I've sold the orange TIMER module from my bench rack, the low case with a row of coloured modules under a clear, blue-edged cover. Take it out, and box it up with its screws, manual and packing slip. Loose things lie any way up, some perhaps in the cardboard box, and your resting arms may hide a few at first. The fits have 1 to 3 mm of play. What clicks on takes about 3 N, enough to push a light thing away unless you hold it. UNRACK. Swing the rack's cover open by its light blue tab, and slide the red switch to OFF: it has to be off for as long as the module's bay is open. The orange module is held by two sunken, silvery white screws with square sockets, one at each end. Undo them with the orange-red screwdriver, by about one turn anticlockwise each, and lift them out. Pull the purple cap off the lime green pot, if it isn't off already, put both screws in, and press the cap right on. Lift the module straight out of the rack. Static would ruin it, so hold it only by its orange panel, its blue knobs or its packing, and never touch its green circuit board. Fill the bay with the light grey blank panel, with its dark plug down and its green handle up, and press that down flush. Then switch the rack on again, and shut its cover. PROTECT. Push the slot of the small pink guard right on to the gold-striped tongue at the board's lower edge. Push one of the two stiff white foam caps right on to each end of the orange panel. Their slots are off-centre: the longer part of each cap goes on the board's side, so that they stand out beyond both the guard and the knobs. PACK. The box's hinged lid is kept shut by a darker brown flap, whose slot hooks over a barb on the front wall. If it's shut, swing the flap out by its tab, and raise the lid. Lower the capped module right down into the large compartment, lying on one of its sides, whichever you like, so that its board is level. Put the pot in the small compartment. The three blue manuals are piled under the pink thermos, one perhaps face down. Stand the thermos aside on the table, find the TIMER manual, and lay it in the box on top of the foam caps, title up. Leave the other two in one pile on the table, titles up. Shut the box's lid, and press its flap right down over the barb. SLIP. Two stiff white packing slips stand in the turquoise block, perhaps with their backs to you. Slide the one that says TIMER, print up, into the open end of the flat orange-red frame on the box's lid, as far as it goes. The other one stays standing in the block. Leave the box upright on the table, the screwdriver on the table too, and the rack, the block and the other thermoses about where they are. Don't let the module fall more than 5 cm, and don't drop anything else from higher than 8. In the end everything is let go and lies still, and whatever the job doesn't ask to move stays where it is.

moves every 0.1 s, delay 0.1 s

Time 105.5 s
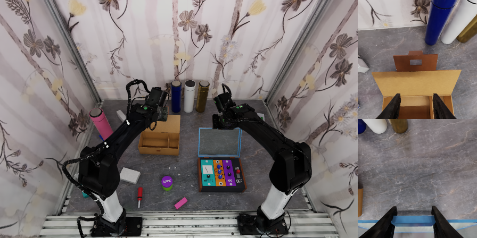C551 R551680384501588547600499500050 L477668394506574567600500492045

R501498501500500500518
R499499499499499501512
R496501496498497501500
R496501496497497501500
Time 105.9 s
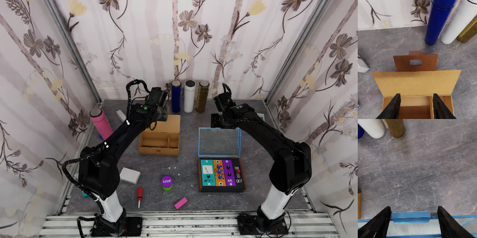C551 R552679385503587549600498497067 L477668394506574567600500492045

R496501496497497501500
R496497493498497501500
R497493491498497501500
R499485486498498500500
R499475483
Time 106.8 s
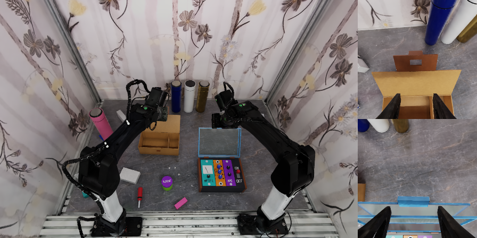C551 R552673380500589546600498504067 L477668394506574567600500492045

R512500465492470492460
R514507464490469492460
R514509462489465491460
R514509460489462491477
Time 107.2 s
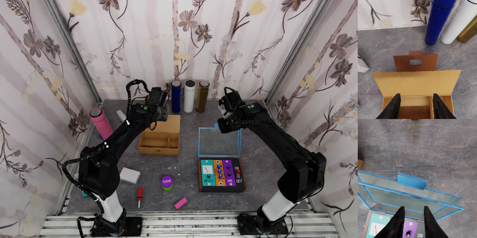C551 R555673373495592539595492530023 L477668394506574567600500492045

R514510456489459491488
R515512453488456490500
R515515452488455490500
R515517452487454490500
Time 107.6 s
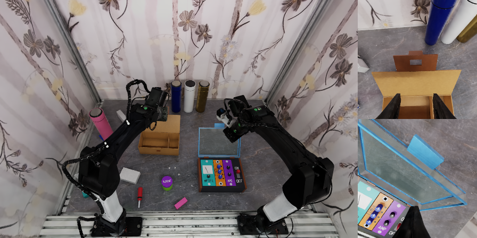C551 R560676363492596527577488563002 L477668394506574567600500492045

R516519451487454490500
R516520451486454490500
R517522450486454491500
R517523450486454491500
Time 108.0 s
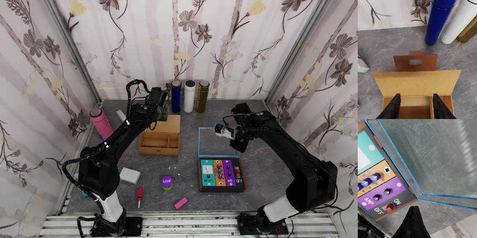C551 R565682351495599513543490590002 L477668394506574567600500492045

R515525457488461493500
R513526465491469494500
R509522477494480497500
R505518485497488498500
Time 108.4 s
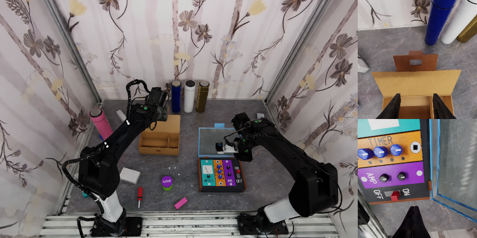C551 R569691341500600501509499600002 L477668394506574567600500492045

R502509491499493500500
R502504492499496500500
R503501491498497500500
R503501489498498500500
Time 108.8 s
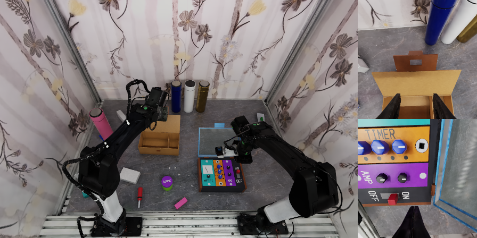C551 R570694341500600502503498600002 L477668394506574567600500492045

R503501489497498500500
R503501488497498500500
R502500489497498500500
R502500491
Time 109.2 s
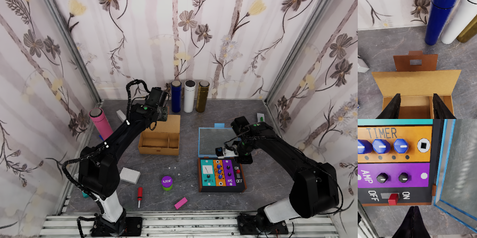C551 R570694340500600501501499600002 L477668394506574567600500492045

R501500493
R500501496
R500501497
hold
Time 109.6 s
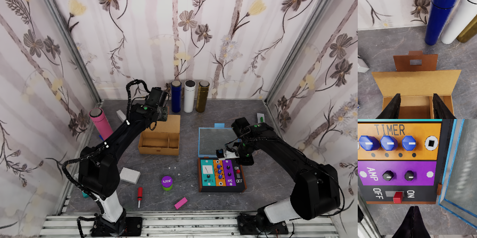C551 R570694338501600500500500600002 L477668394506574567600500492045

hold
hold
hold
R499502500
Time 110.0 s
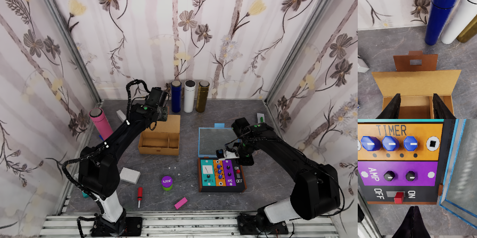C551 R570694338500600499500501600002 L477668394506574567600500492045

R499504500
R499509499501501500500
R498512500
R498514500503502501500
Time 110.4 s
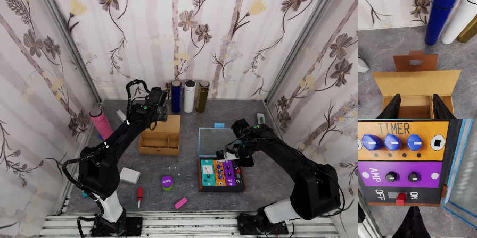C551 R571696337500600498500502600002 L477668394506574567600500492045

R497514502503502502500
R496514503504503502500
R495513503504503502500
R495509500504503501500
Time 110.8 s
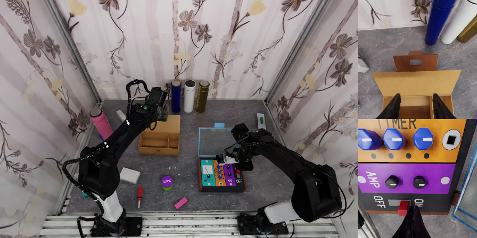C551 R571701335500600497501503600002 L477668394506574567600500492045

R495504497504502501500
R495501498503501501500
R497501495
R498502492
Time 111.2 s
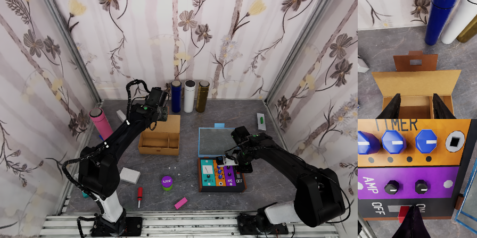C551 R570702334499600501502499600002 L477668394506574567600500492045

R498502489
R498502489
R498502489
R498502489
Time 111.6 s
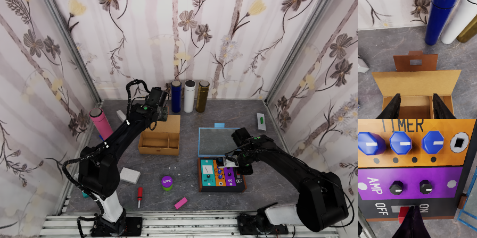C551 R570702333498600503502497600002 L477668394506574567600500492045

R498502490
R499502491
R499502493497502499500
R499502493497501499500
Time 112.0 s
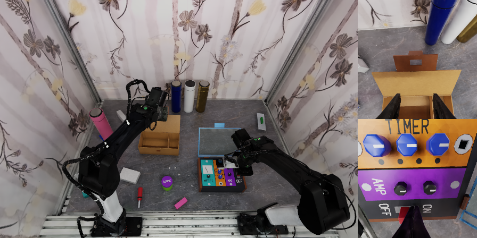C551 R570702331498600503502497600002 L477668394506574567600500492045

R499502493497501499500
R499502493497501499500
R500502494
R501502495
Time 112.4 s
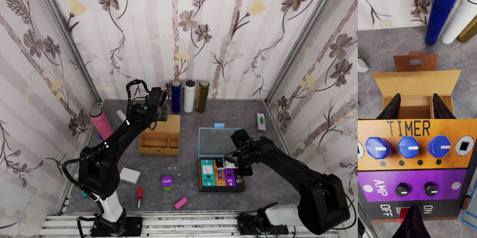C551 R569702331498600502503498600002 L477668394506574567600500492045

R501502496
R501502497
R501501498
R501501499
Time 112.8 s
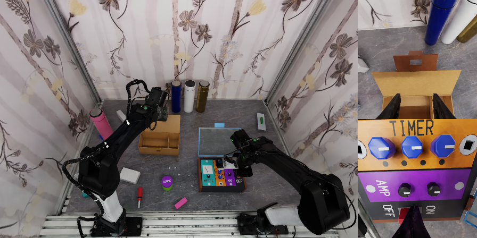C551 R570702330498600502504499600002 L477668394506574567600500492045

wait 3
R501493503
R501484506
R501477507
R500471507
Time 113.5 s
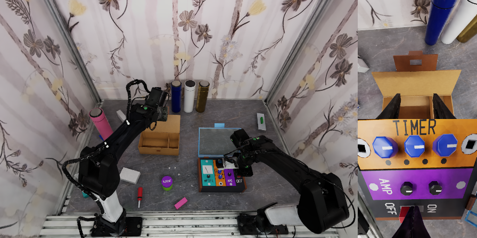C551 R570701330499600499503501600002 L477668394506574567600500492045

R499478508503499501500
R499486510504499501500
R499492510505499501500
R498492513506499502500
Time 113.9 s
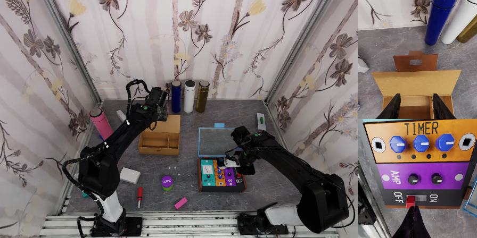C551 R570697328501600495504505600002 L477668394506574567600500492045

R497493515507499502500
R497493516507499502500
R497493515507500502500
R497495513506500502500
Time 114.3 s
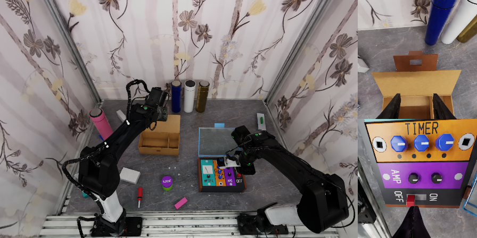C551 R570695329500600497503503600002 L477668394506574567600500492045

R498497508504500501500
R499498504
R500498502
hold
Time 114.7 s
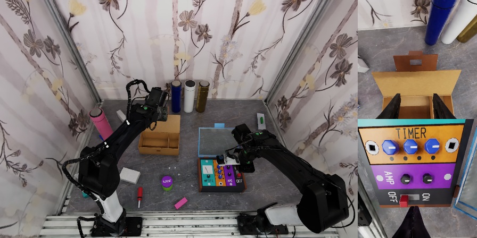C551 R569695331499600500503500600002 L477668394506574567600500492045

hold
hold
L496508483496499500500
L492516467492498500500
L487526445486497500500
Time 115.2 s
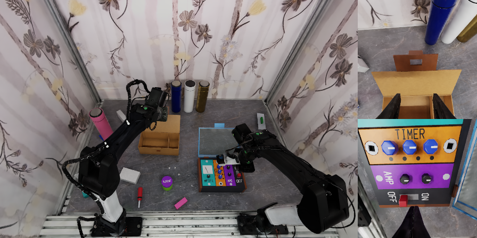C551 R569695332499600501503500600002 L476669392505575566600500492045

L483526431483497500500
L484525424482497499500
L486527421481497498500
L485532420480496498500
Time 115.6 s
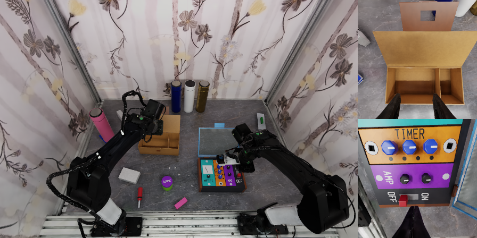C551 R569695332499600501503499600002 L471678374502584554600500495045

L484534419479496499500
L484535419478496499500
L484534419478496499500
L483534418478496499500
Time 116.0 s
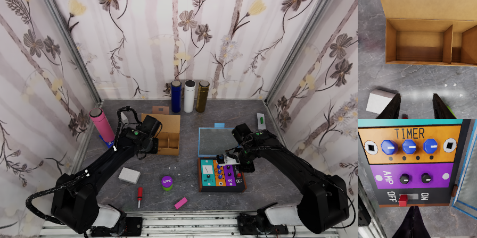C551 R570695332499600501503499600002 L466688352501593537600499498045

L483533417478496499500
L482533417477495500500
L482533417477495500500
L483531423478495500500
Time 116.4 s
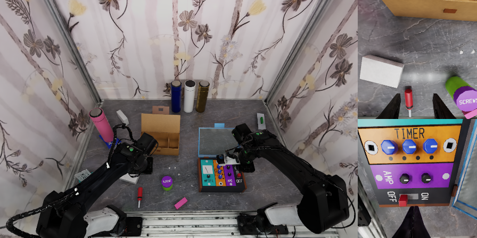C551 R570695332499600501503499600002 L461697329501598520600499501045

L484528428479496500500
L489517450485496500500
L493510468489497501500
L495504481493498501500
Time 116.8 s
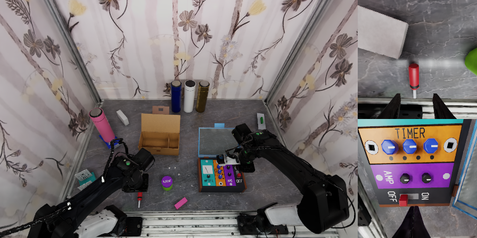C551 R570695331499600501503500600002 L458704313501600505600498504045

L495504485494499501500
L495504486495499501500
L495504486495499501500
L495503488496499502500
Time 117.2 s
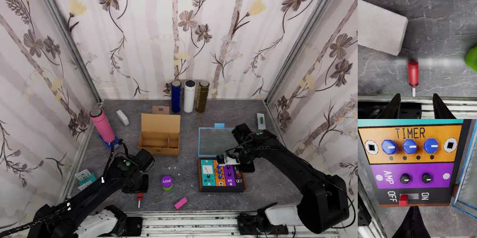C551 R570695331499600501503500600002 L458705311502600503600498506045

L497502491497500501500
L498501495
L499500498
hold
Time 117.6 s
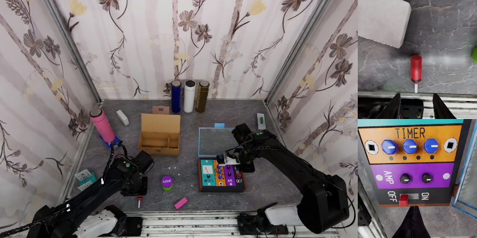C551 R570695331499600501503500600002 L457705309501600500600499506045

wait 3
L500503500
L500506499
L500513498
L501518499
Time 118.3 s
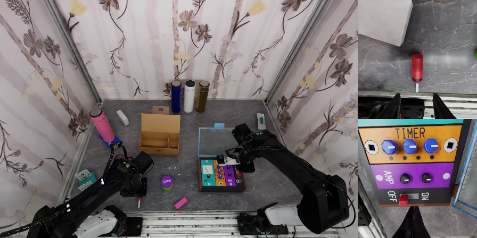C551 R570695331499600501503500600002 L456707307500600499600500506045

L502520501
L503519504
L504515505
L504513506
